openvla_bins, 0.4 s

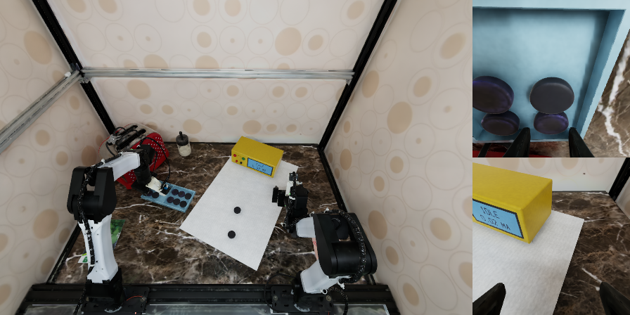R 223 136 903, 7 -38 92, 100 4 -6, 94. L -409 151 957, -19 63 75, -31 69 -65, 37. Camera 845, 2 -67 -74

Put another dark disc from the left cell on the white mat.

128 128 128 128 128 128 255 127 128 128 128 128 128 99
